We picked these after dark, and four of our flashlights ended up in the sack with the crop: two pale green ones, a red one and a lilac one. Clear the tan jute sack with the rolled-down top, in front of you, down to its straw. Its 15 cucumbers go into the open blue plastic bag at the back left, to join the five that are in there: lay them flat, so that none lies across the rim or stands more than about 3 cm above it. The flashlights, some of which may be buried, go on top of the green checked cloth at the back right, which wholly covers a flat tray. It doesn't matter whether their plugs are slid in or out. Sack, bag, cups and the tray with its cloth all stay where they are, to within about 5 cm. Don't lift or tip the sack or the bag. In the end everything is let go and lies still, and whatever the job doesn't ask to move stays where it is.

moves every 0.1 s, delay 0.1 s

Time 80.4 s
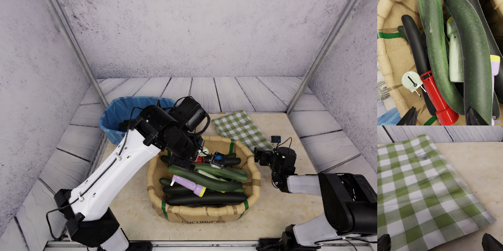C549 R595684372503544590600501496089 L506627323536592517463531412047

hold
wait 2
L505502492501498505500
L509505484502496509500
L514508474505492512500
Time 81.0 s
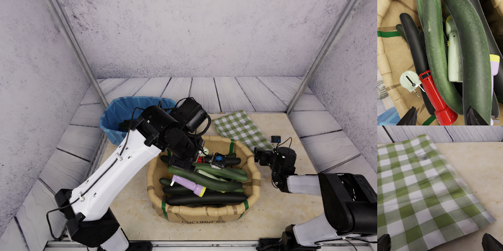C549 R595684372503544590600501496089 L507628321534593517463530412047

L515509471507488512500
L511513477507486511500
L508521484506485512500
L503528498502488512500
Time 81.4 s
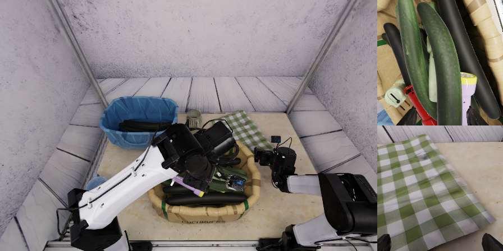C549 R595684372503544590600501496089 L514631310523595522462530412047

L501530507500491512500
L499525510499494508500
L499519510500496504500
L499513509501497501500
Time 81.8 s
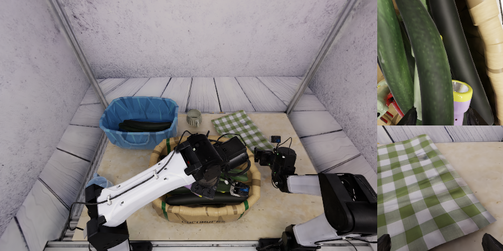C549 R595684372503544590600501496089 L515641309510597522465524409047

L501509508
L502503506502498498500
L501498505502499498500
L500495504502499498500
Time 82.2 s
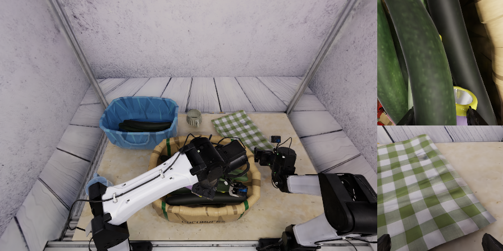C549 R595684372503544590600501496089 L515645310507597522466523409047

L499495503
L499495503
L499495503
L499495503
L499495502
L499495501
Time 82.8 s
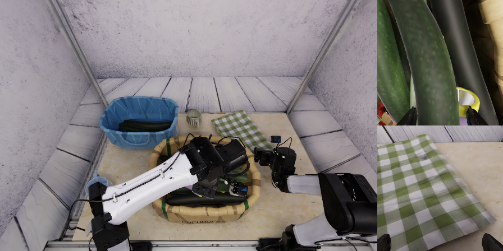C549 R595684372503544590600501496089 L515645311508597523466524409047

L500496501
L500496500
L500496500
L500496500
L500497500
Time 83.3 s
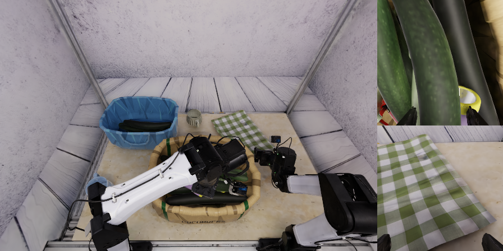C549 R595684372503544590600501496089 L515645311508597523467525409047

hold
hold
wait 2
L500500500500500500494
L500500500500500500494
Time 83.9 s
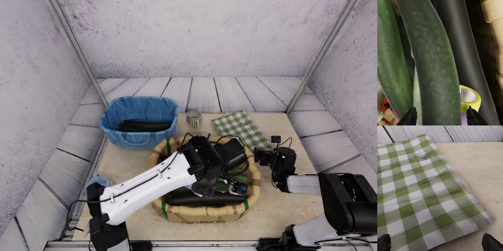C549 R595684372503544590600501496089 L515644311509597524467525409046

L500500500500500500488
L500501500500500500488
L500501500500500500488
L499501499499500500488
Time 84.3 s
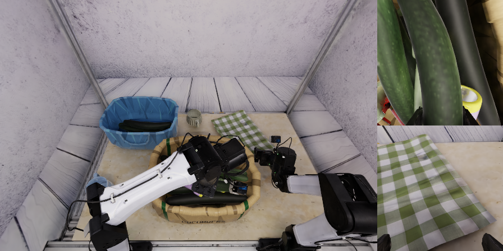C549 R595684372503544590600501496089 L515644312509597524467526409034

L500501499499500500494
L500501499499500500494
L499495500500500498494
L500489500501500496504
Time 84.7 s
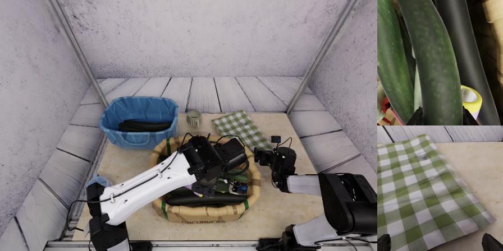C549 R595684372503544590600501496089 L515644312509597524467526409033

L500478500503500492500
L500467500504501488500
L501455500506501484500
L502444501508501480500
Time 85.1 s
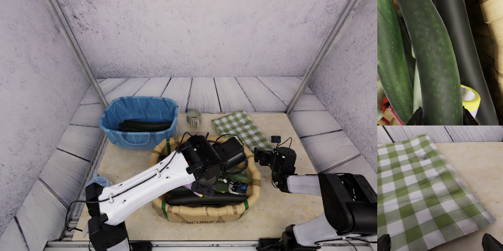C549 R595684372503544590600501496089 L514643311510597523468525409033

L504443502510501479500
L505449503509502481500
L505464503508502486500
L507474504506502489500
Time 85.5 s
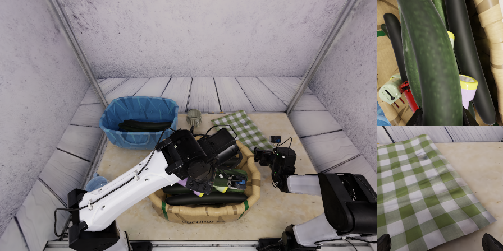C549 R595684372503544590600501496089 L513632310522594526472532410033

L508480505506501491500
L508480505506501491500
L509480505506501491500
L509480506506501491500
L509480506506501491500
L508483505505501492500
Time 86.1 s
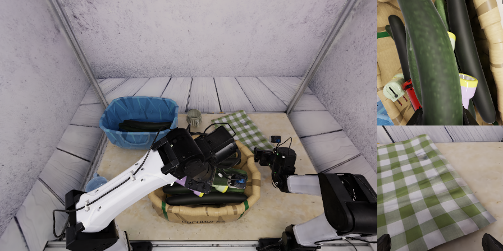C549 R595684372503544590600501496089 L514630310524593527472534410034

L505488504504501494500
L503494503503500497500
L502499502
L502502502
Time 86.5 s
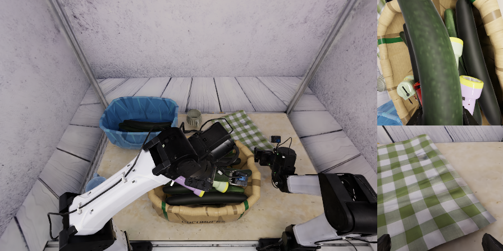C549 R595684372503544590600501496089 L515626311531590530473539412034

L502502501
L501503501
L501503500
L501503500
